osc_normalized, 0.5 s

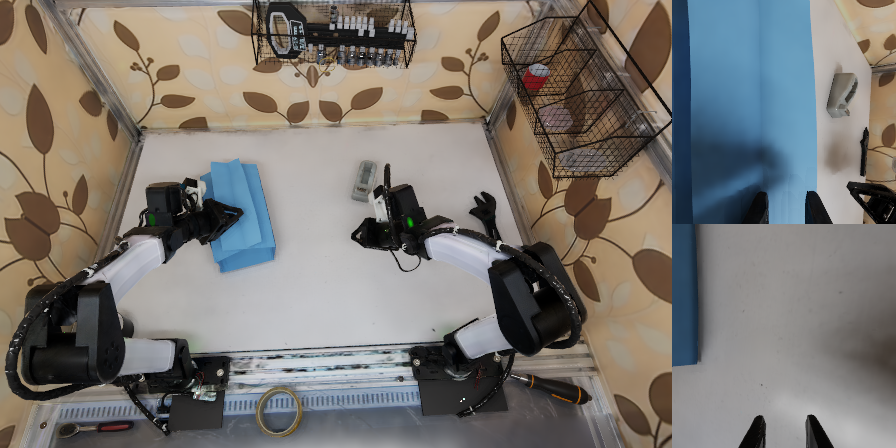R 291 -105 78, 37 56 -74, 12 -82 -56, 21. L 338 192 122, 55 -61 -57, 13 -61 78, 19. Camera -140 -21 875, 51 -3 -86, -5 -100 1

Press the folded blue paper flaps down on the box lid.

[-0.041, -0.325, -0.046, -0.105, -0.100, -0.078, 0.53, 0.003, 0.009, -0.001, -0.001, 0.009, 0.004, 1.00]
